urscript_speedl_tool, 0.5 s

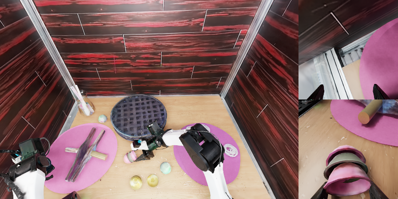R -94 771 331, -82 50 -28, -32 0 95, 58. L -505 636 182, -65 76 1, 39 31 87, 70. Camera 796, -2 71 70, 100 3 0

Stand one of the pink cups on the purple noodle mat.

speedl(in_tool([0.000, 0.001, 0.000, 0.00, 0.00, 0.00]), a=5) # right
rq_move(104) # right
speedl(in_tool([0.000, 0.000, 0.000, 0.00, 0.00, 0.00]), a=5) # left
rq_move(65) # left
